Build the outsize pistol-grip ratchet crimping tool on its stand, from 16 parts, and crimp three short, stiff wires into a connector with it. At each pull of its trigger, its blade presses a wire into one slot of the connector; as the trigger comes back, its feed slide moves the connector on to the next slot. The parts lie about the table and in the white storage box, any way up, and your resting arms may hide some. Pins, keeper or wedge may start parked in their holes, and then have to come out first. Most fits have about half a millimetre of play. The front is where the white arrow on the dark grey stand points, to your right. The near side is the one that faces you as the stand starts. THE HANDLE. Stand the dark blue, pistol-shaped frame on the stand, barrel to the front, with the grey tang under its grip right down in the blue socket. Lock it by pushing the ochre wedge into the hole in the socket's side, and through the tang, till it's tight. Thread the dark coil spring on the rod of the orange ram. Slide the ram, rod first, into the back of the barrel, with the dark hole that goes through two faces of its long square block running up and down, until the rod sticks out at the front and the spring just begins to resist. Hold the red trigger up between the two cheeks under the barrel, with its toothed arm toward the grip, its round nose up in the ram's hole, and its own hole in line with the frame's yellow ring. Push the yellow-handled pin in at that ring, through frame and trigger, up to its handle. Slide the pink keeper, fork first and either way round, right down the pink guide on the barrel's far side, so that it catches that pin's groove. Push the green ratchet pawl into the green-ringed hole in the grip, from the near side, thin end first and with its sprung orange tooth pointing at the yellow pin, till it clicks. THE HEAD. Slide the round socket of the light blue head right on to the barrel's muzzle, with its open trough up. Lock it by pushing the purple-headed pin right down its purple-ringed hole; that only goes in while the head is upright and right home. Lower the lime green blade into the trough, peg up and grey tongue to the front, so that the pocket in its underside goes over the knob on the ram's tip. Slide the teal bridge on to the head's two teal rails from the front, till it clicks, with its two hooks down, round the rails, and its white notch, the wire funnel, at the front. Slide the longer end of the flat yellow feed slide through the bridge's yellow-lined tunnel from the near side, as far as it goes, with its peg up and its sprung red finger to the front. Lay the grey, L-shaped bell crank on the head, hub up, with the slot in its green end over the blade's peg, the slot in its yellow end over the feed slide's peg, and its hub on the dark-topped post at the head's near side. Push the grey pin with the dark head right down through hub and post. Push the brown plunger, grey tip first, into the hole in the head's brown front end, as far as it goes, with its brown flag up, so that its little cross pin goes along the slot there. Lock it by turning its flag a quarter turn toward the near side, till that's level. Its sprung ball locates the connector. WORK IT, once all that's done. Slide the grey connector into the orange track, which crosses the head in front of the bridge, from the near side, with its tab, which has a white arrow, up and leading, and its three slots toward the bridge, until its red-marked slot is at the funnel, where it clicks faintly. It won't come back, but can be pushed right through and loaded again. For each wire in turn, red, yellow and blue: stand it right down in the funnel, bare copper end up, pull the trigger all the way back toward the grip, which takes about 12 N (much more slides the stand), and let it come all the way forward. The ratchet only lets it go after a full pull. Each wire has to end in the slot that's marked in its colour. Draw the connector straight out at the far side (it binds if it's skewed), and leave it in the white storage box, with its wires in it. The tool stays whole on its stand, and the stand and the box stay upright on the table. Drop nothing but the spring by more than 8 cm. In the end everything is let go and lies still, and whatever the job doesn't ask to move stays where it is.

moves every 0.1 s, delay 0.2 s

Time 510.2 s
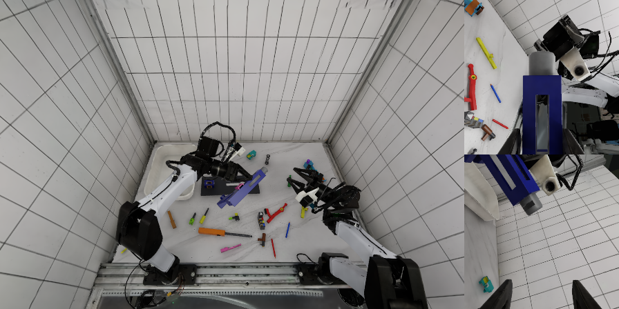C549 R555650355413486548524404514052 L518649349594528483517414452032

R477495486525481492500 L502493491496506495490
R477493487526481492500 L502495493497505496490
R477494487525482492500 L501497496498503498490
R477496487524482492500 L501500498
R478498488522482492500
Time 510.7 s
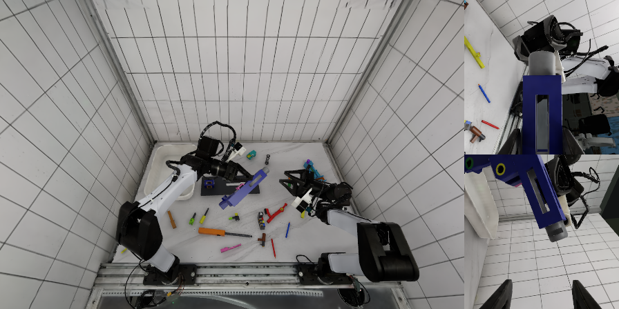C549 R546650353404485523514401493052 L518646347595523478511412454032

R479500491522483492500 L500502501
R480501493521483493500 L500502501
R486502494515488496500 L500503501
R487501494515491496500 L500502501
R492502495510495498500 L500502501
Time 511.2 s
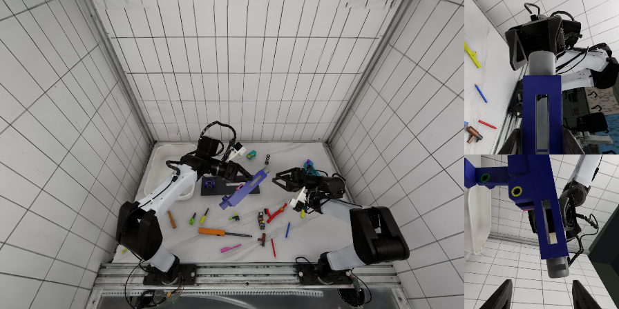C549 R539649350400491503508405471052 L518646346595523478510412454032

R494502497506496499500 L500502501
R496502499502498499500
R497502500
R497502501
R497502501
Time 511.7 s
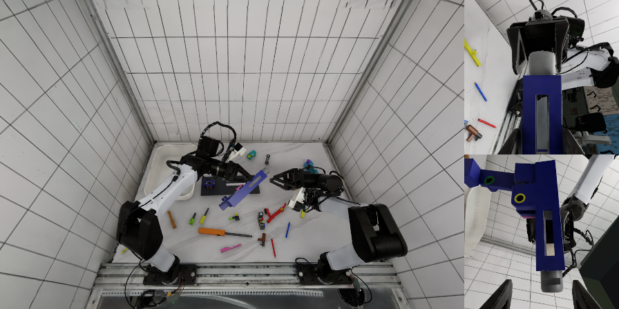C549 R538649349400493499507408463052 L518646346595523477511411455032

R497502501
R498501501
hold
hold
hold
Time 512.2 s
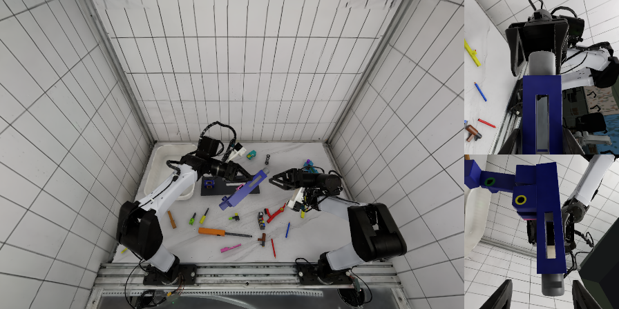C549 R537649349400493498507407463052 L518646346595523477511411455032

hold
hold
R492498499504499501500
R483497498508498501500
R478495497509498501500
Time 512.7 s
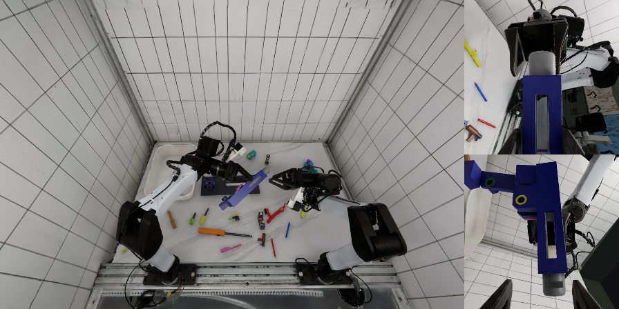C549 R537649349400493497507407463052 L518646346595523477511411455032

R480494500508499502500
R485492501508501502500
R491492502507502503500
R493492501504503502500
R494492500503503502500
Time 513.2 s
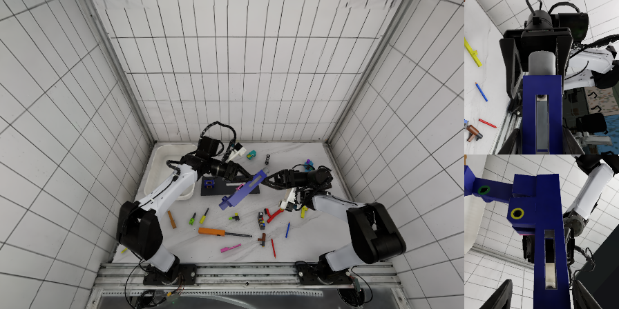C549 R529649347401494490510411456052 L518646346595523478511411455032

R493491500502502502500
R493490500503502502500
R493490500503502502500
R494491500502502502500
R497491500502503502500
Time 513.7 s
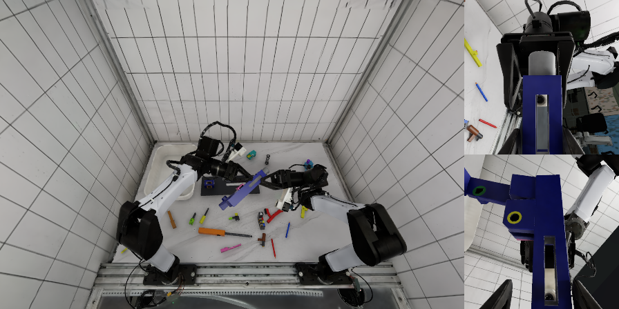C549 R525649347401493489511411456052 L518646346595523478511412455032

R499491501503503502500
R501491500503503502500
R501491500503502502500
R501490500503502502500
R501490499503502502500
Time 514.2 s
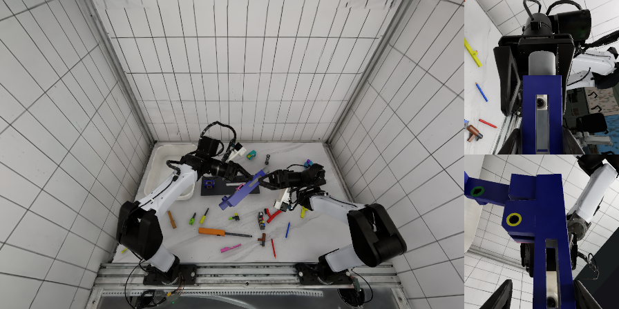C549 R524649347401493490510411457052 L518646346595523478511412455032

R501491499503502502500
R501494499
hold
hold
hold
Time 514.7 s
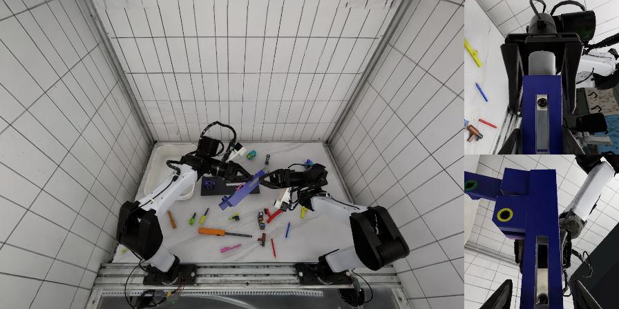C549 R524646347401492492511412454052 L518646346595523478511412455032

hold
R500501500500500500460
R500501500500500500460
R500501500500500500468
R500501500500500500469
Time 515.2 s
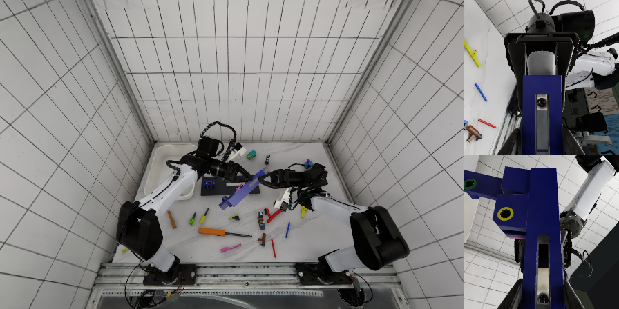C549 R524646347401492492511412454032 L518646346595523477511412455032

R500501500500500500468
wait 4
L500501501500500500516
L500501501500500500516
L492500500499501500515
L485501499
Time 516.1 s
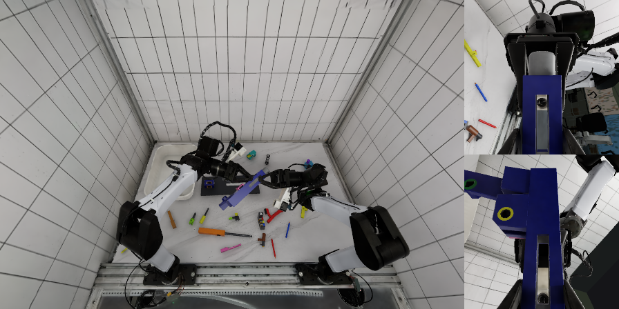C549 R524646347401492492511412454032 L518646346595523478510412454046

L480503497497502501500
L482505497496502501500
L486505498496501501500
L488504498496501500500
L489502500496501500500
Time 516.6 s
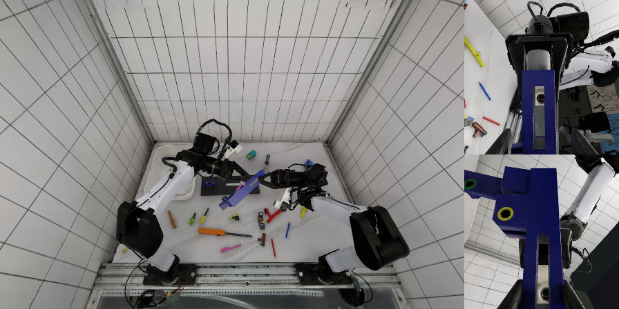C549 R524646347401492492511412454032 L514645347594524478511413453047

L489500502497500499500
L490500502497500499500
L489501501496500499500
L490500501497501499500
L493501500496501499500
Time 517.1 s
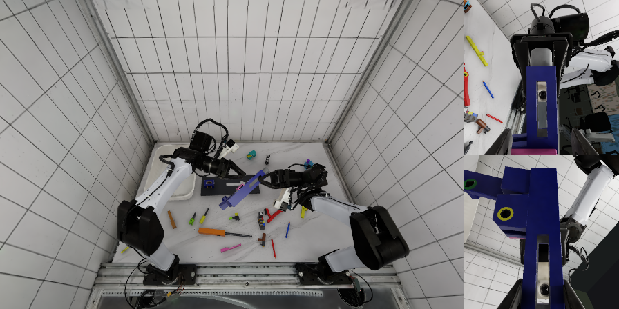C549 R524646347401492492511412454032 L510643349595524479512413452047

L495503498496501499500
L496504497495501499500
L497503497496501499500
L497504497496501499500
L497503498496501499500
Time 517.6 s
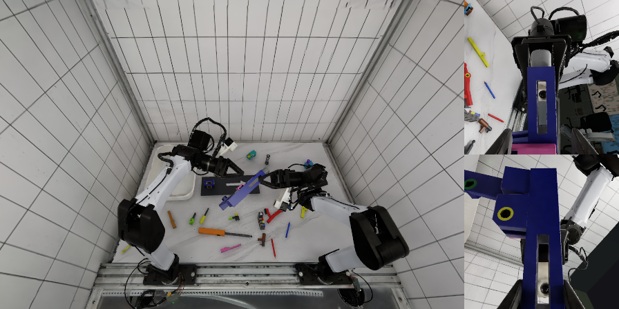C549 R524646347401492492511412454032 L510643350595524479511413451047

L497504498496500500500
L498504499496500500500
L499503498
L500503498
L500503499
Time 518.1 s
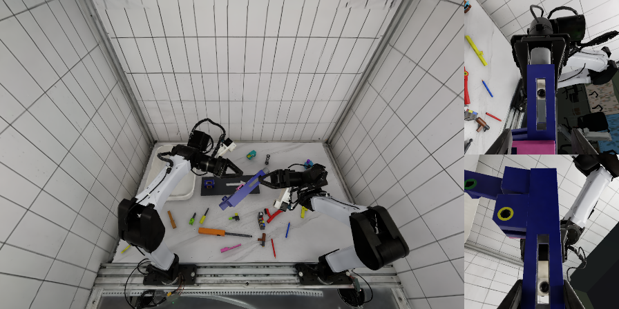C549 R524647347401492492511412454032 L509643349595523478510412453047

L500502500
hold
hold
L486503505503494505500
L472506511506488509500
L472506511507488509500
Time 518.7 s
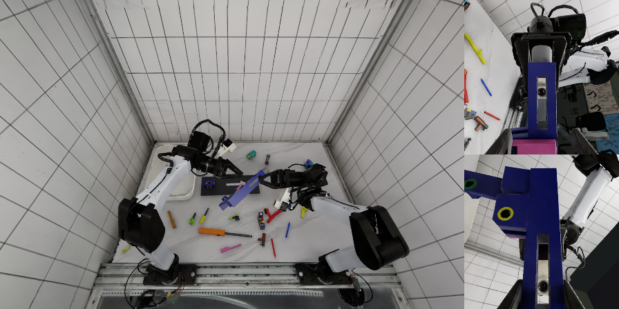C549 R524647347401492492511412454032 L507644350595524480512411455047

R510498509497504500490 L467503509510486510500
R519496519494509501490 L465500507513485511500
R521495520493510501490 L467499507512486511500
R516496527491514502490 L464497509513485511500
R509496531488516503490 L462498510512485511500
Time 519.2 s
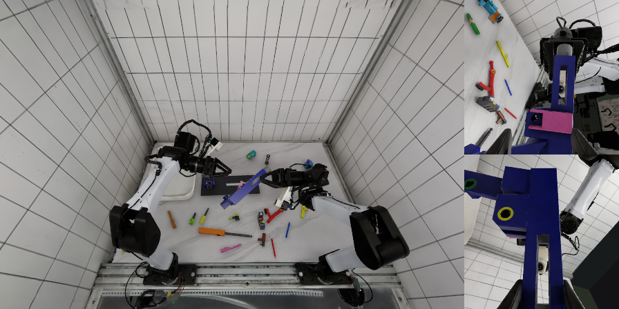C549 R529647351400492498508410457032 L494646355594533500529416453047

R505497529489515503490 L467499508510487510500
R502497537488519504490 L480499503508492508500
R499497543487523504490 L493499499506497506500
R493499550486526505490 L497500498505498504500
R487501554487528505490 L498499498504499504500
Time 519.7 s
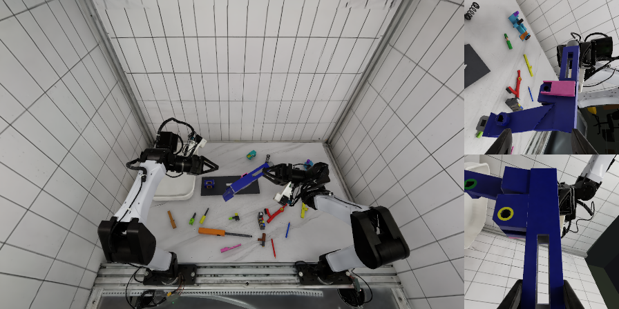C549 R529648359402491516504405470032 L485645358591538513540421453047

R490499542491521503490 L498498499505499504500
R489501539492521503490 L498496499505499504500
R486500538494521503490 L498495499505499503500
R483497535496518504490 L499495499504499502500
R477499531496515504490 L500496500503500501500
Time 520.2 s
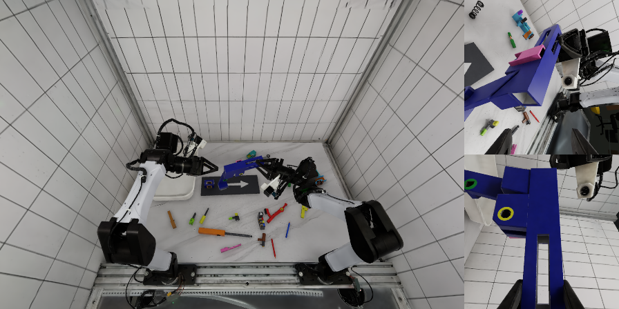C549 R523655374409495542500401487032 L484646357590541514542423452047

R476498529496514505490 L501498501
R474495525497512505490 L501499502
R475491521499510506490 L501499501
R486483516502507506490 L501499501
R492483512504505506490
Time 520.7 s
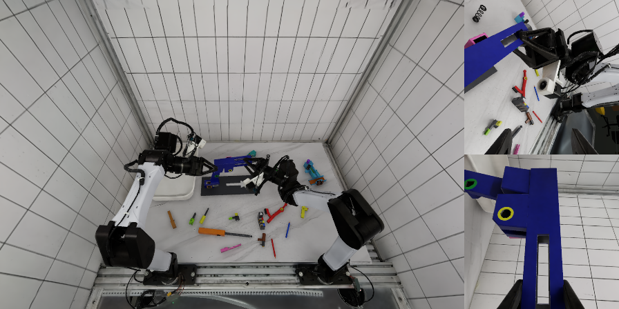C549 R511665383417503556497400500032 L484645357590541516543425450047

R495483509505503506490
R492486507505501506490
R491489505505500505490
R491490504505500504490
R492492503505500503490
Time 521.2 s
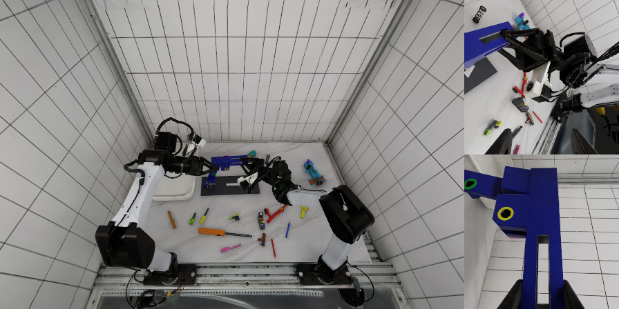C549 R510667385420502560499400502032 L484645357590541516543425450047

R492494502504499503490
R492496502504499502490
R492498502503499502490
R493497502503499501490
R494497502503499501490
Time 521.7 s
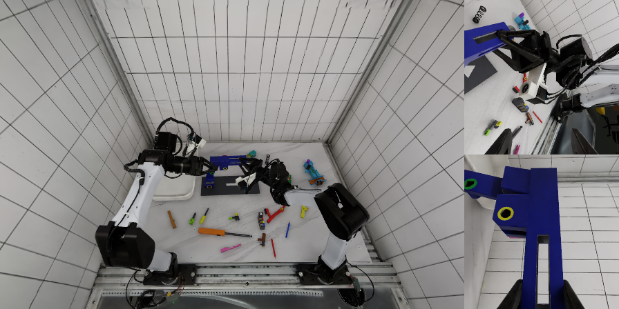C549 R509668386420499560501400500032 L484645357590541516543425450047

R494496502
R495496502
R495495501
R497493502
R497493501
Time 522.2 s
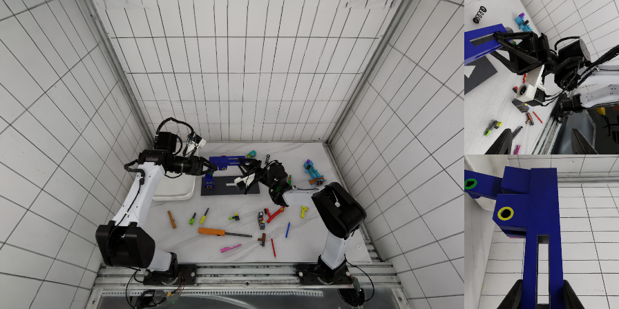C549 R507669386420499560501400500032 L484645357590541516543425450047

R498492501
R499491500
R499491500503499501490
R500491500
R500491500
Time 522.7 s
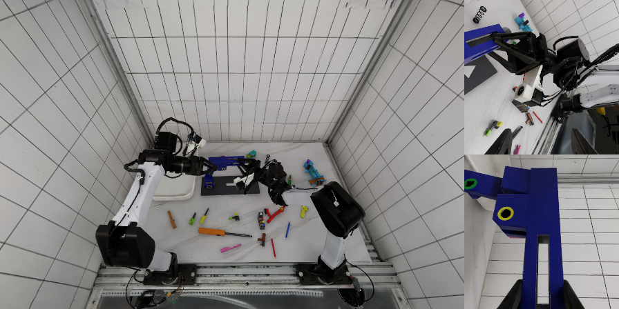C549 R507669386420500560500400500032 L484645357590541516543425450047

R501492500
R500492500
R500493500
R501494500501501502490
R502495500500501503490
R502495500500501503490
R502496500500501503490
R503496501500501503490
R504496501
R504496501
R502496500
R501496500
R500496499
R499497499
R499497499
R501497500500501503490
R502497500500501503490
R503497501500501503490
R504497501
R503499500
R500500499
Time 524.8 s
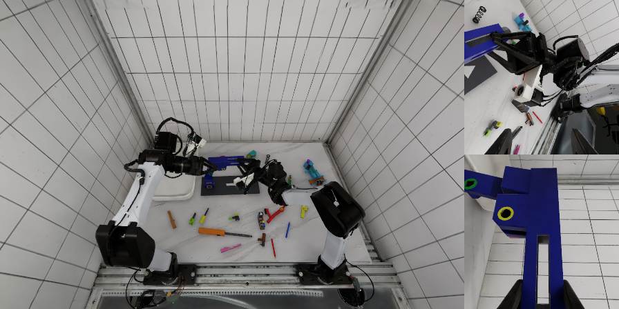C549 R507669386420500560500400500032 L484645357590541516543425450047

hold
hold
hold
hold
hold
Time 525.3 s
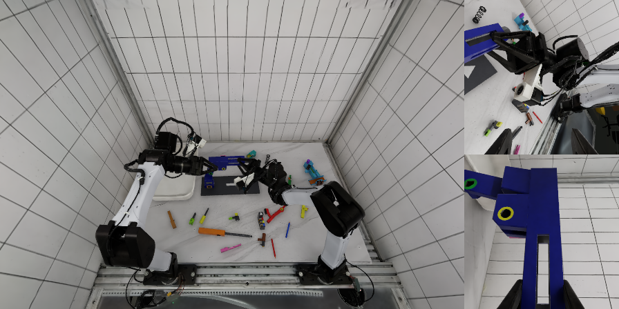C549 R507669386420500560501400501032 L484645357590541516543425450047

hold
R500498500
R499498500
R499498500
R499495500
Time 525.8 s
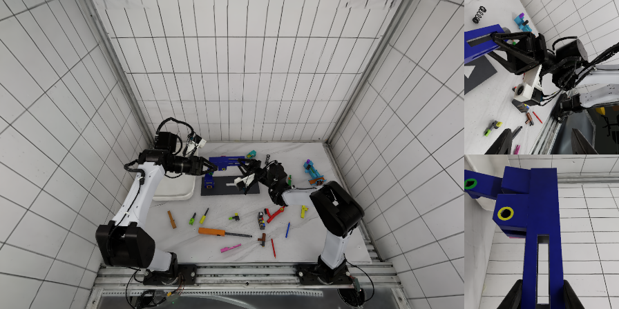C549 R507670386420499560502400501032 L484645357590541516543425450047

R499492499500501500490
R498487499501501500490
R498481499
R498483499
R498485499
R498485499
R498485499
R498484499
R499485499
R499485499
R499486499
R500492499
R501505499
R501516500497499498490
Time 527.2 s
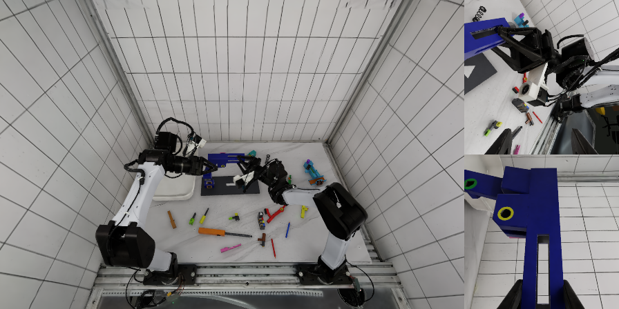C549 R507662386421494561505400496032 L484645357590541516543425450047

R500517500497499497490
R500517500497499497490
R500517500497499497490
R500517500497499497490
R500516500497499498490
R500514500497499498490
R500508499
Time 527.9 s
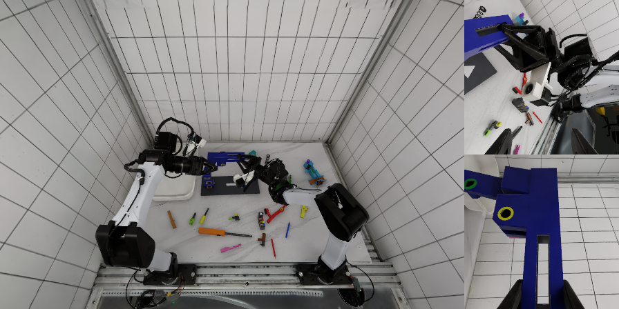C549 R507663386420495560504400497032 L484645357590541516543425450047

hold
R500498500
R500497500
R500497500 L492512504503502503500
R500497500 L484525507506505506500
R500497500 L479534509508507508500
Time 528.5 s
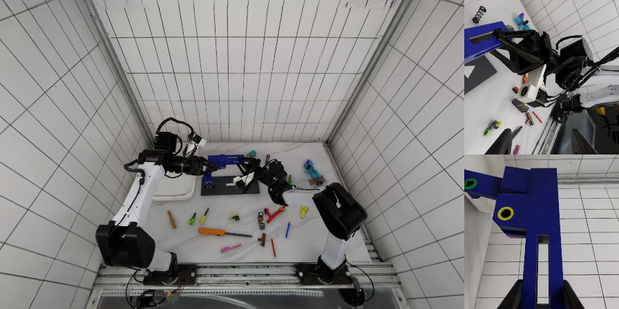C549 R506666385420498560502400500032 L483646358590542515543426449047

R500497500 L474538511508507510500
R500497500 L474537511508506511500
R500497500 L473538511508506512500
R500497500 L479528506506504510500
R500497500 L478529506505505510500
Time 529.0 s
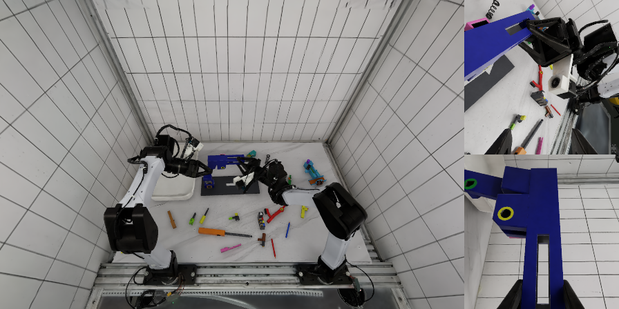C549 R506666385420498560502400500032 L476659363587547512545432442047

R500497500 L476531507505505510500
R500498500 L472538511504505511500
R500497500 L478531506502504509500
R500498500 L479531506503504510500
R500498500 L477531506504505510500
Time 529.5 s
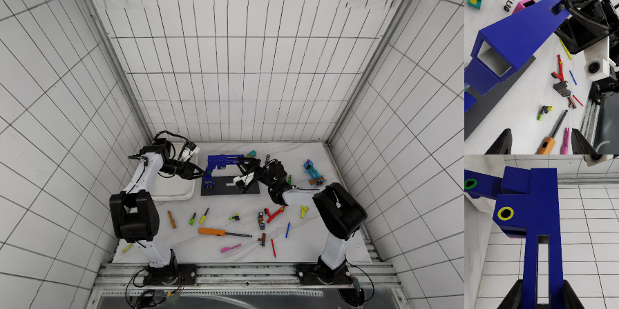C549 R506666385420498560502400500032 L468670368584554511548439437047

R500498500 L472537509504505511500
R500498500 L469542511503505512500
R500498500 L470542511504505512500
R500498500 L472537510504506512500
R500498500 L477528508504505510500
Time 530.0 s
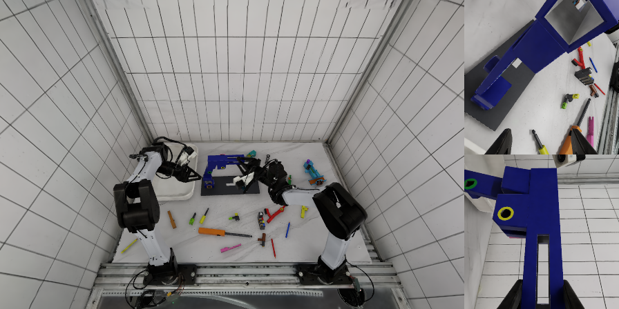C549 R506666385420498560502400500032 L460683372579561510550446432047

R500498500 L480524506503504508500
R500498500 L482521503502503507500
R500498500 L483521503500502506500
R500498500 L485519502499502506500
R500498500 L487517501499502505500
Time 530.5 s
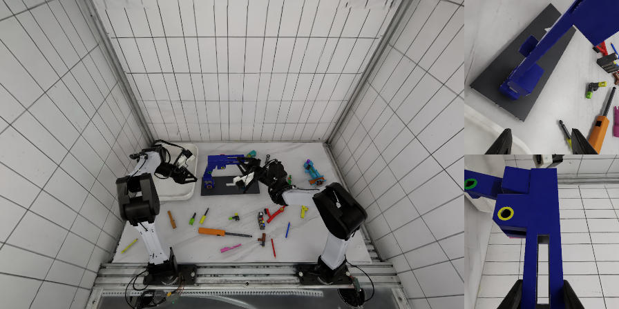C549 R506666385420498560502400500032 L454692376575566509551453428047

R500498500 L488514500499502504500
R500498500 L488513499499501504500
R500498500 L488513499499501504500
R500498500 L489513498498501504500
R500498500 L490512498498501504500
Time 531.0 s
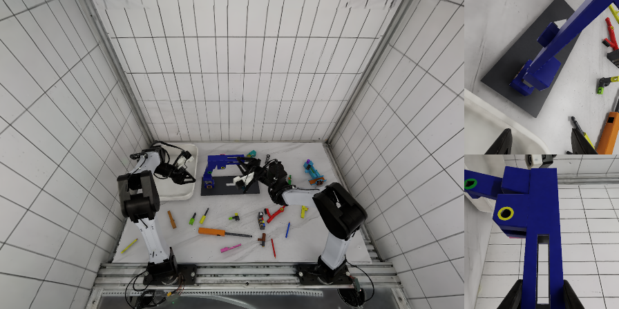C549 R506666385420498560502400500032 L452695378573567510551455427047

L491510497498501503500
R500498500 L492507496498501503500
R500498500 L493506496498500503500
L493506496498500502500
L494506495497500502500
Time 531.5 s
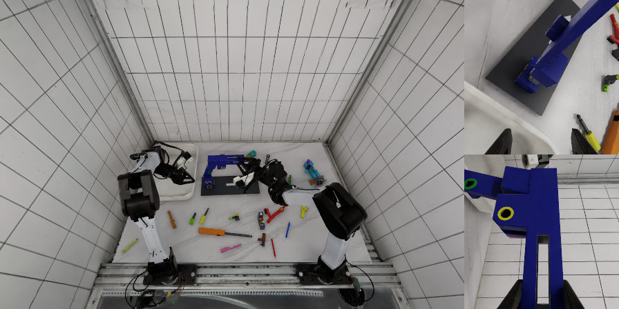C549 R506666385420498560502400500032 L451696379572568509551456426047

L495506495497500502500
L497504495497500501500
L499502496
L500501496
L500501498
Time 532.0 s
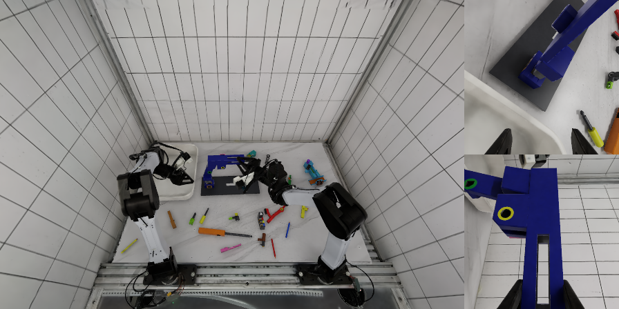C549 R506666385420498560502400500032 L449698378571570509552456427047

L501500498
hold
hold
hold
R502500501
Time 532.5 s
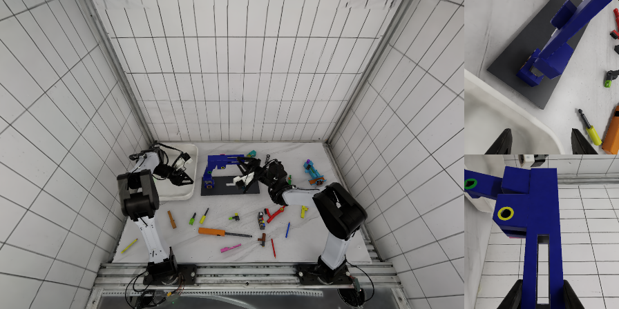C549 R506666385420498560502400499032 L449698377571570508552455427047

R504502502
R504502502
R503502502
R502503501
R502504501
R502504501
R502504501
R502504501
R501504501
R501504500
R500504500
R500504500
R500504500
R500504500
R499501499
R498498499
R498501499
R498504499
R498504499
R498504499
R498504499
R498504498
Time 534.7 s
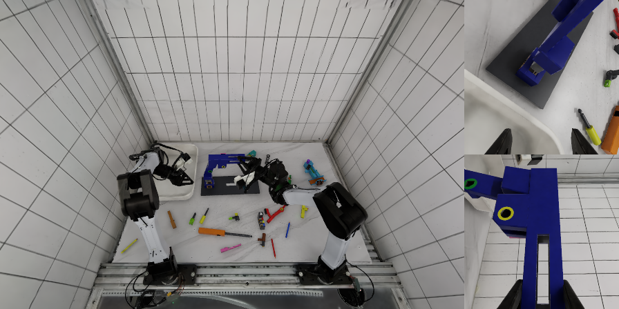C549 R507666386420497560503400499032 L449698377571570508552455428047

R498504499
R499504500
R500504500
R500504500
R500504500
R500504500
R500503500
R500503501
R500502501
R500502501
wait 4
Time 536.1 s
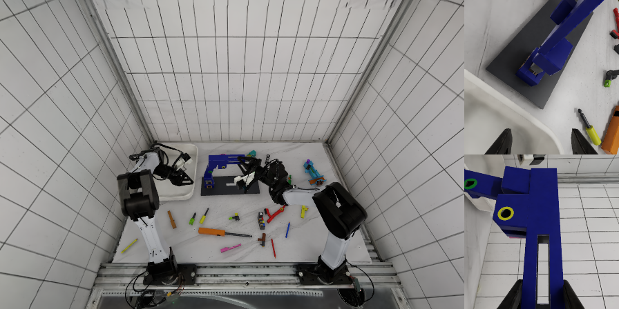C549 R507666386420497560503400499032 L449698377571570508552455428047

R499501500
R499502499
R499503499
R498503498
R500502499
R501501499
R500500499
R498500500
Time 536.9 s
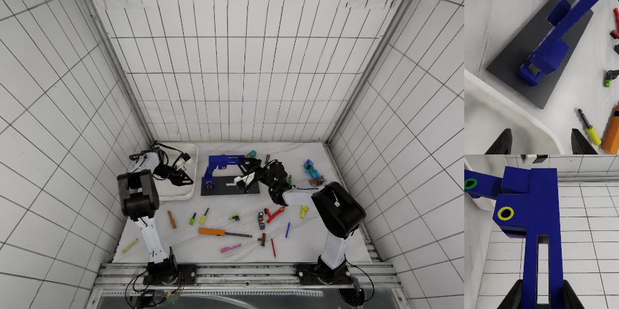C549 R507668386420498560502400500032 L449698377571570508552455428047

R497500499
R497499499
R497498498
R497498497
R499498498
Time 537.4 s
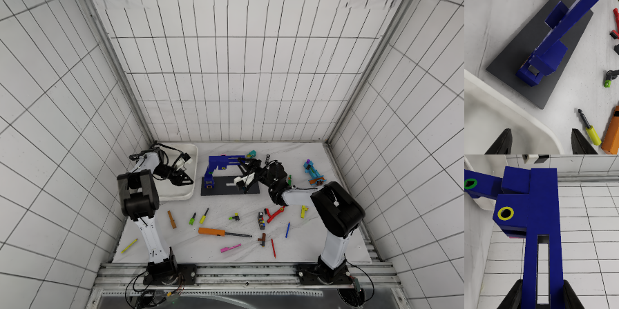C549 R507668386420498560502400500032 L449698377571570508552455428047

R501498498
R501498499
R502499500
R501498500
R500498500
R498500499
R497502498
R498501498
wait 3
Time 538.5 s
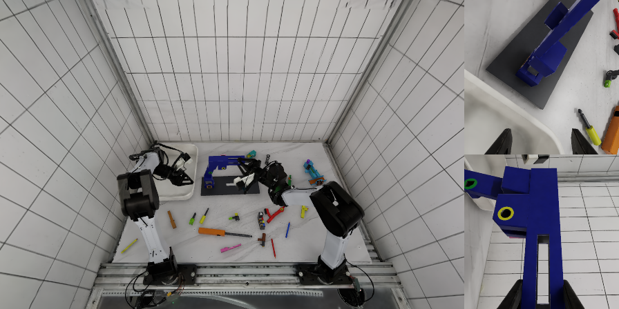C549 R507669386420497560503400500032 L449698377571570508552455428047

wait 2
R499497499500500499490
R499494499499500498490
R500487499500500498490
R500479499501500499490
R500481499
R499482499
R499482499
R499481499
R498481499
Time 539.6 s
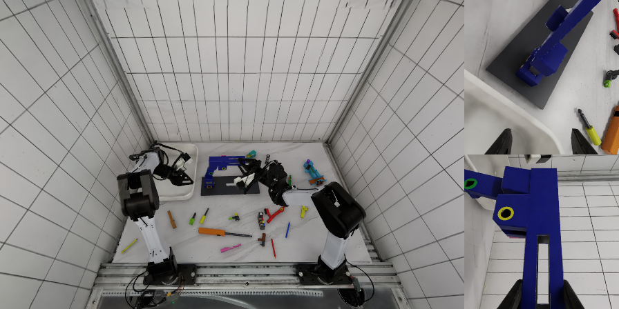C549 R508669386421499561502400501032 L449698377571570508552455428047

R498481499
R499481499
R499482499
R499484499
R499489500
R499496500
hold
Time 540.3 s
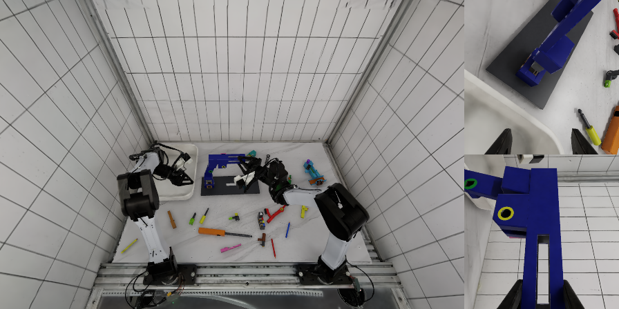C549 R507664386421497561502400499032 L449698377571570508552455428047

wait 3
R499499499
R499498499500499500490
R499501499
R499503500
R499503500
R500503500
R500503500
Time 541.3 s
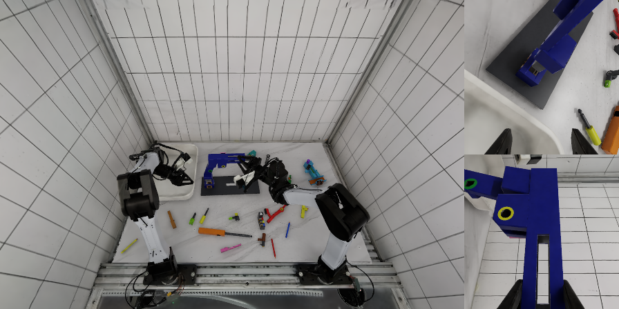C549 R507664386420498560502400499032 L449698377571570508552455428047

R500503500
R500503500
R500503500
R500503500
R500504500
R500504500
R500506500
R500507501
R500507501
R500507501
